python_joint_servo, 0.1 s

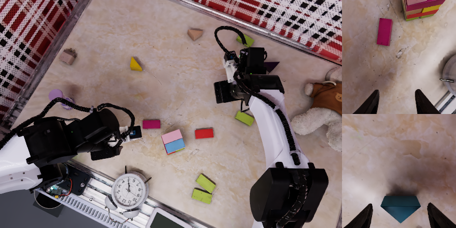R joints 23 134 110 -49 -4 -13, 475 -85 47, 24 18 -95, 59 -81 0, 77. L joints -39 59 39 -48 -1 17, 174 166 102, 27 -22 -94, -82 -57 -10, 51. Camera 162 -9 766, 21 9 -97, 42 -91 1
right.servo_j([0.410, 2.345, 1.926, -0.854, -0.067, -0.219])
right.gripper.move(0.077)
left.servo_j([-0.677, 1.030, 0.672, -0.840, -0.010, 0.300])
left.gripper.move(0.051)

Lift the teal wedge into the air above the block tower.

right.servo_j([0.409, 2.367, 1.883, -0.794, -0.067, -0.220])
right.gripper.move(0.078)
left.servo_j([-0.814, 1.115, 0.769, -0.870, -0.150, 0.377])
left.gripper.move(0.050)
